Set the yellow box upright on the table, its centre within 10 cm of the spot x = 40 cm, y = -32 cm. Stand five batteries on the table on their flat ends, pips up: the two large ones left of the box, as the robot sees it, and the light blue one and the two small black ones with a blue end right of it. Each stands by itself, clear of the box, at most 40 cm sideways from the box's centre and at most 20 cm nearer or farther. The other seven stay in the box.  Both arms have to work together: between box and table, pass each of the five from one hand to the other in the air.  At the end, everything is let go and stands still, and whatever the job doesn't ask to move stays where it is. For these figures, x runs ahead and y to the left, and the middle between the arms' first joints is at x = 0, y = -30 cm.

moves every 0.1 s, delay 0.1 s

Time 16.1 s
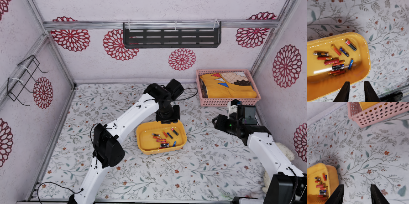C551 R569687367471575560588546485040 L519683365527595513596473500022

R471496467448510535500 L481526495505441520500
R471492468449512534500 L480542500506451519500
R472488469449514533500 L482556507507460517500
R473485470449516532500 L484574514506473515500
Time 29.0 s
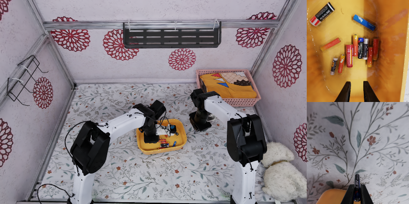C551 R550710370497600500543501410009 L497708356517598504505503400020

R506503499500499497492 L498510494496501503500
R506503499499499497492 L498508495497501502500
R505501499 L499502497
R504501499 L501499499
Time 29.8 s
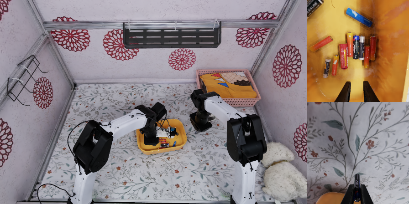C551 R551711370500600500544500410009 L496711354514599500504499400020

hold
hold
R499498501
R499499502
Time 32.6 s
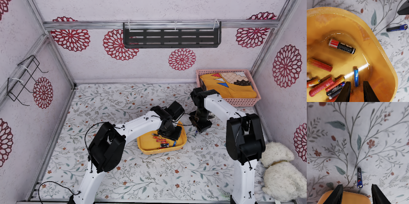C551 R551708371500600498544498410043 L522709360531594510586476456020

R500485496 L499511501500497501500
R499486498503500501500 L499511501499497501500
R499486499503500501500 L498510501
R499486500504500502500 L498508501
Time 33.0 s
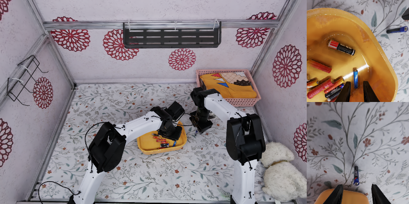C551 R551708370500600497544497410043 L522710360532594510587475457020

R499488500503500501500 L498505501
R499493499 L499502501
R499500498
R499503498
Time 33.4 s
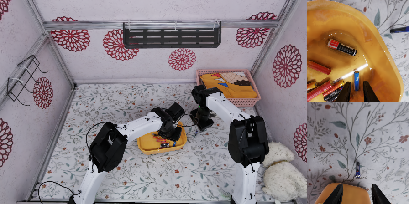C551 R551704370499600501544501410043 L522711360531595510587476458020

R499503499
R500503499
R500503499
R500503499
R500503499
R500503499
R500503499
R500503499
R500503499 L500503499501500501500
R500503499 L500507499
R500502500 L502513498502500502500
L504518497503500503500
L505518497503500502500
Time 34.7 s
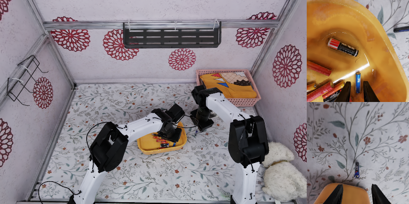C551 R551704370500600500544500410043 L522715359529595511588478458020

L505516498
L504510501
L503506503
L502503502
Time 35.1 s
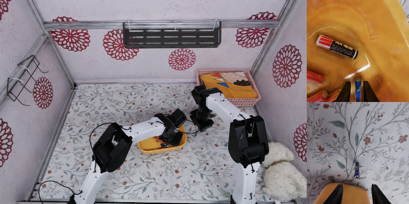C551 R551704370500600500544501410043 L523719358527595512588480457020

L502502501
hold
hold
hold
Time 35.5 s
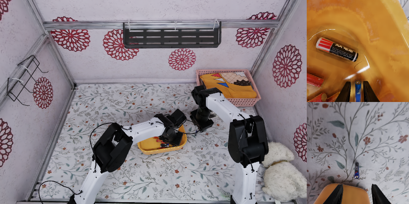C551 R551705370500600500544500410043 L523719358528595513588480457020

hold
hold
hold
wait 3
L500500499500500500481
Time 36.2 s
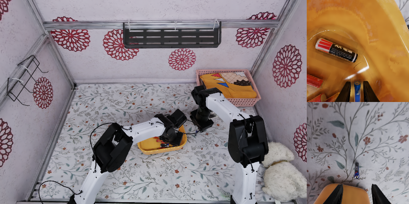C551 R551705370500600500544500410043 L523719359528595513588480458020

L500500499500500500481
L500500499500500500492
L501500499500500500492
L501497500500500500492
L501495501500499500492
L499493506501491501492
L496492510501483502492
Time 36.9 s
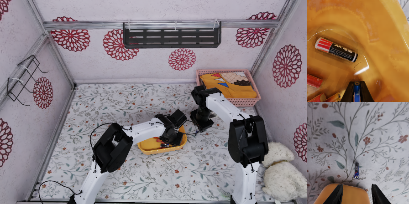C551 R551705370500600500544500410043 L523720358528595513589480458009

L493492516502474505492
L491492521502468506492
L489492523502464507492
L485493522502462508492
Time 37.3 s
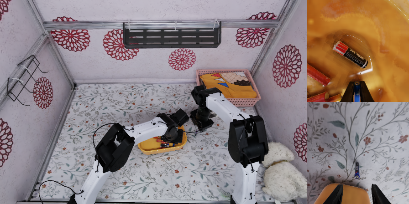C551 R551704370500600500544500410043 L522719362520596520597484479009

L484496517501467507492
L485498513501473507492
L487499507500482505492
L491499504501489504492
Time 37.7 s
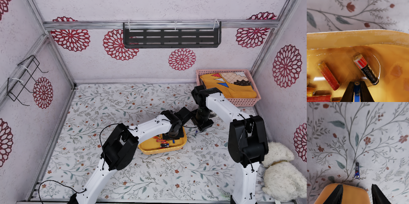C551 R551704370500600500544500410043 L520720368508596525599489510009

L492499502501494503492
L493498503501497503492
L493499502500498503492
L493499502500498503492
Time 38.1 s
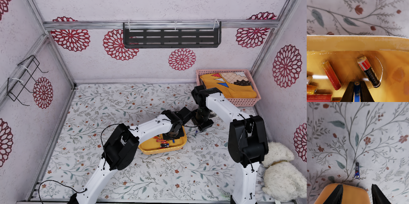C551 R551704370500600500544500410043 L520720368506596526598490514009

L494498502500498503492
L495498503
L496498502
L497499502
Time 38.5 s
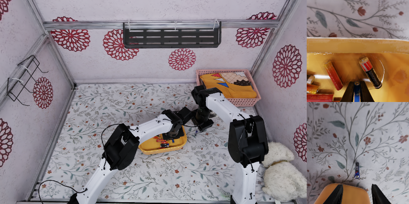C551 R551704370500600500544500410043 L519720368504596526598491515009

L499499501
L500499501
hold
hold
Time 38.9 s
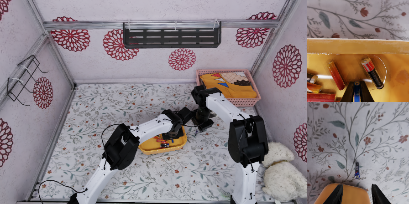C551 R551704370500600500544500410043 L519720368503596526598493516009

L502499501
L502499500
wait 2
L501499500501501499514
L501499500500501499510
L500499500500500499507
hold
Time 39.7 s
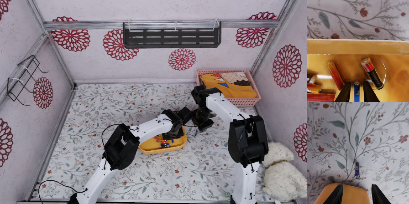C551 R551704370500600500544500410043 L519719368503596526598493516019

hold
hold
hold
L501498499
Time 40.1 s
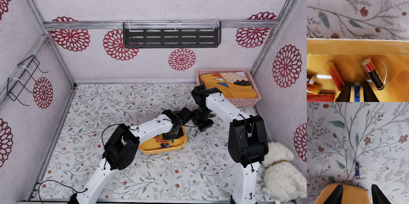C551 R551704370500600500544500410043 L519720368503596526598493516019

L501498498
L501498494
L502497490
L502498484
L503498479
L503499478
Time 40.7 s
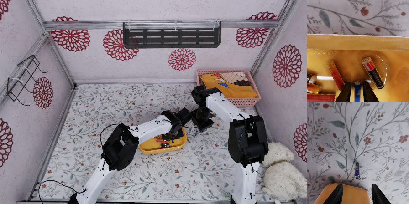C551 R551704370500600500544500410043 L518720367504596528598491516019

L504500481
L503501487
L501501490
L501501491
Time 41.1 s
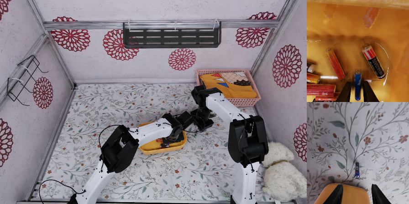C551 R551704370500600500544500410043 L519720364504596528598491516019

L501501491
L501501491
L501501491
L501501491
L501501491
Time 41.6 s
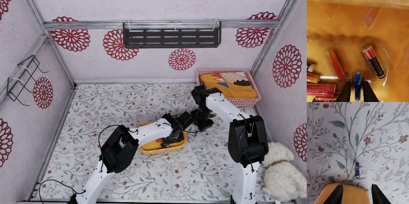C551 R551704370500600500544500410043 L519720363505596529598490516019

L500501493
L499501495
L498501497
L498501498
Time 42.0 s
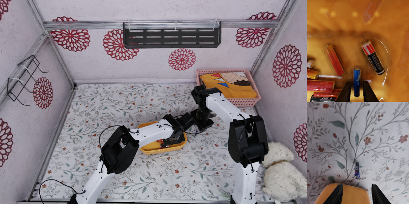C551 R551704370500600500544500410043 L520720362504596528598491516019

L498501498
L498501499
L498501499
hold
hold
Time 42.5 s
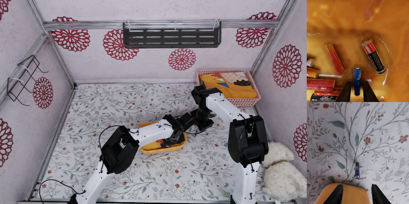C551 R551704370500600500544500410043 L520720361504596528598491516019

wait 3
L499501500500500501481
L499501500500500501481
L502499502501500499492
L502499502501500499492
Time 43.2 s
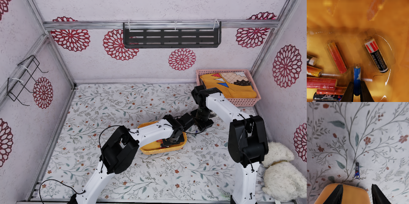C551 R551704370500600500544500410043 L519720361503596527598492516009

L503493503502500498492
L503487504503500498492
L503474504503502496492
L502461504504503495492
L498452504506512493492
L495447507508520490492
L491452507511531488492
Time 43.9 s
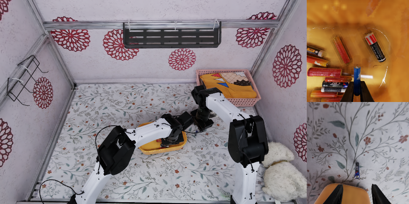C551 R551704370500600500544500410043 L517714358506597524599492511009

L490458513514538486492
L492464515518543485492
L497464517522546484492
R498499499500501502500 L502462517527547483492
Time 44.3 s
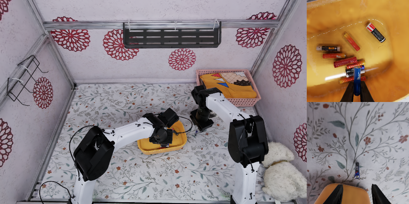C551 R551704370500600500544500410043 L507707354523595521595483473009

R496498498500501503500 L503459517531547483492
R482488494500503512500 L504457518535546484492
R469479489501504521500 L504455519538545484492
R450464483501506534500 L503455519541543485492
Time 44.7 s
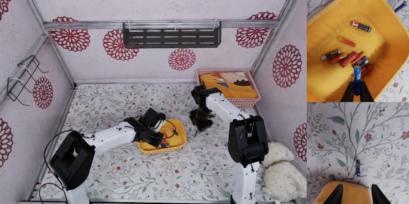C551 R549704369494600499542501409043 L502703353541588523576481438009

R436449477501507544500 L502455518543541486492
R425440475499505551500 L502455517545539488492
R418438473496502555500 L502454517547538489492
R420449474494499550500 L504456517543531490492
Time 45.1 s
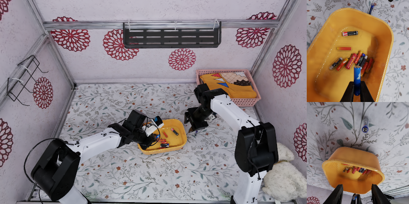C551 R533692364457590501532516407043 L497699353559577527546495412009

R425458476493497545500 L505458517538525490492
R438473483495497533500 L509462516529518491492
R450484490498498523500 L510466516522511492492
R462492495501499515500 L509470515517507493492
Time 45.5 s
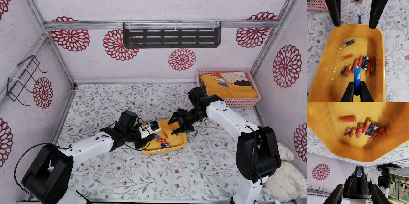C551 R512685358428569495525519405043 L495695353569567529526514404009

R469499498503499510500 L508472515515504494492
R477501499503500507500 L506474514513503494492
R482501500502500505500 L506474514512502494492
R489500500502500504500 L505476513510501494492
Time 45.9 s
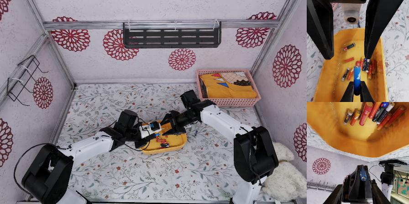C551 R503685357422563496523522405043 L496692354571564530522520405009

R493500500501499503500 L505481511508500495492
R496502499501499503500 L504487508505500497492
R496502498 L503492505503500498492
R497502497 L502495503
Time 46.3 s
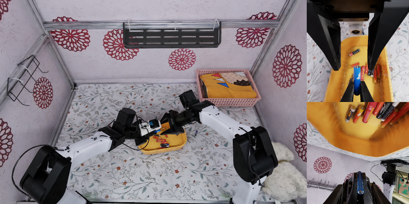C551 R502685358422562497522523405043 L497689356574559533522525406009

R497502497 L501497503
R497501497 L500498502
R497499498
R498498498
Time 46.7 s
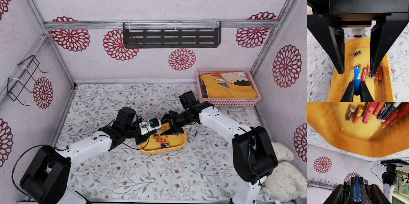C551 R502686358421561497522524405043 L498687357574558534522526406009

hold
hold
hold
hold
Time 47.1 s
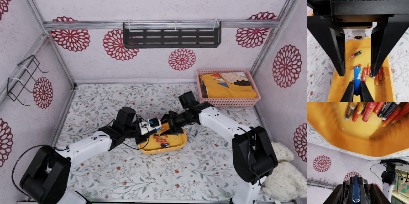C551 R501686357420561496523524406043 L498687357574558534522526406009

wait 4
R500499500
R499498500
R498497500500500500460
R498496500500500500460
R498496501500500500478
R499496500500500499492
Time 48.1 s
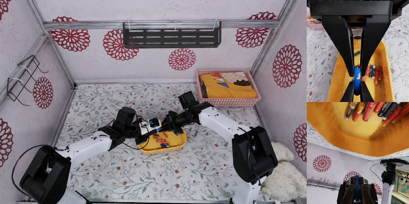C551 R501686357420560496523524406009 L498687357574558533522526406009

R499496500500500500492
R499496500500500500492
R499496500 L500501500500500501520
R499496500 L500501501500500501520
R499496500 L500501501501500501516
R499496502
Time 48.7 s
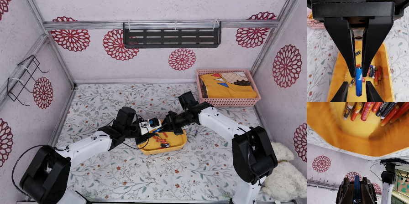C551 R501686357421561495523523405009 L498687357575558533522525406028

R499496503 L499502500
R500498503 L500502500
R500498502 L498500498
R501499502 L497497497
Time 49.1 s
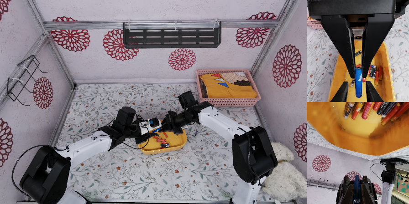C551 R501685357421561495523523405009 L498687357574558534522526406028

R507496502501500499492 L491491494497499499500
R514492502501500498492 L486484491494498499500
R533496501502502489492 L481481492484496495500
R551502499504504481492 L482482493474494492500
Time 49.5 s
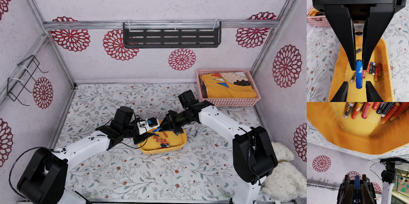C551 R502684357421562495523522405009 L495686357573560534524524406028

R571514496505504467492 L483489493461491488515
R583525493505504457492 L484498490452490486515
R591534491504500449492 L486507488445489484508
R597540489501498444492 L486511486442488483500
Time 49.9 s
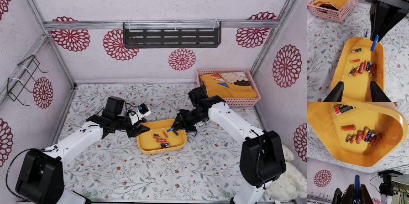C551 R520686358441581502523520405009 L488679360576560525535494407042

R591545489499495447492 L487508484442486481500
R582547490498493452492 L489501485443485480500
R562553491497494464492 L491498486448486481500
R545561490495495474492 L493496489452488482500
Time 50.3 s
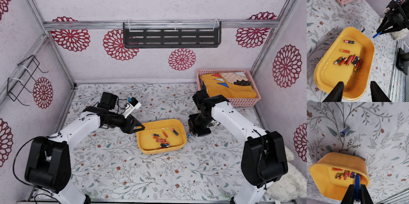C551 R542696356481598504531510406009 L482682361582557508545446429042

R530550493495497483492 L497496489463492485500
R519535498498497489492 L500496489473495489500
R514520500499498493492 L503496489483498492500
R512514498499498494492 L504496491488499494500
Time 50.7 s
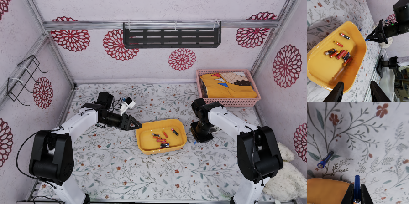C551 R548708355494600501534503406009 L480682360587550500544423454042

R512513495497499494492 L503497494491500495500
R512513493496499494492 L502498494493500496500
R512513492496499494492 L502499495494500496500
R512513492496499494492 L502500496495500497500
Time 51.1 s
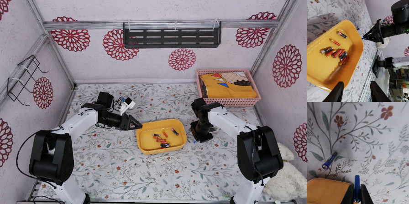C551 R548708356494600503535504406009 L480681359588548498543420458042

R511512493496499495492 L501501497496500498500
R508508495497499497492 L500502498
R504503497 L499502499
R501500498
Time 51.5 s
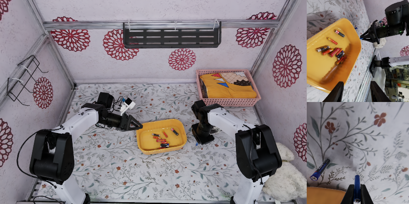C551 R551711354498600499536500407009 L480681358589546496541417461042

hold
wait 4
R500503499
R500506499
R499511499
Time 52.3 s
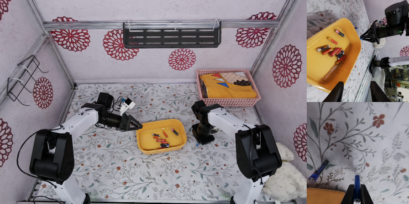C551 R551712353499600499536499407009 L480681358589545496541417462042

R498515501501500500492
R498515503
R498514505
R498511505
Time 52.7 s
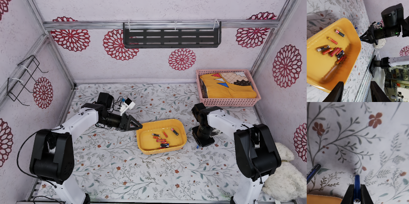C551 R552714352500600497536497407009 L480681358589545496541417462042

R499512504
R499511504502500500536
R499511504502500500536
R498501505502500500526
R498487506
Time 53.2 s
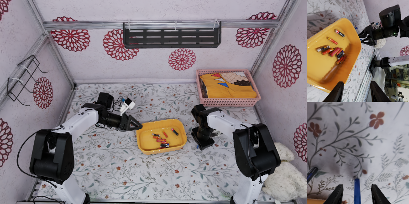C551 R552717352500600497536498407043 L480681358589545496541417462042

R496471506503498500500
R494459507504495500500
R488455509506483499500
R483457508507473498500
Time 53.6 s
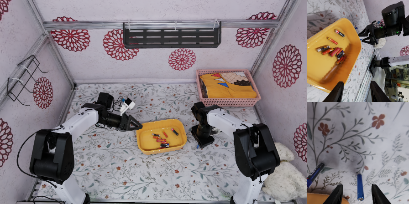C551 R551712354500600498538498408043 L480681358589545496541417461042

R477465508508461497500
R474472509509453495500
R473475511510449494481
R472476514511447493481
